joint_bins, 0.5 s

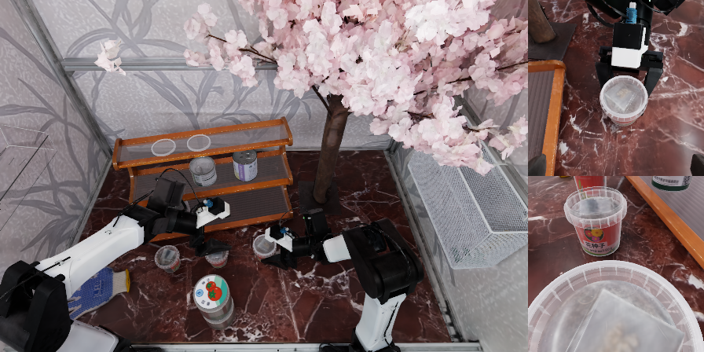R joints 18 106 38 18 -58 -44, 284 -65 42, 7 91 -41, 100 -8 -3, 58. L joints -24 86 59 -25 46 43, 284 46 174, 9 -83 -55, -99 -11 -1, 93. Camera -112 -58 887, 63 0 -77, -1 -100 0

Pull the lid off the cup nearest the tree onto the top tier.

127 144 126 145 126 127 143 113 153 123 159 126 127 255
